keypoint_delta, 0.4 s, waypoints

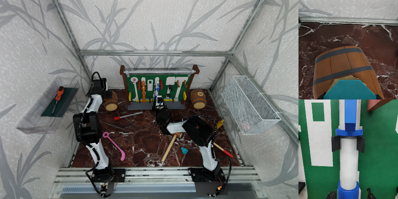R 70 684 575, -7 -15 99, 100 -1 7, 34. L -319 716 649, -4 70 71, 100 0 6, 48. Camera 883, 1 77 64, 100 -1 0

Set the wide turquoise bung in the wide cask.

R501499500494503499503501501 L500513501456502495544502501
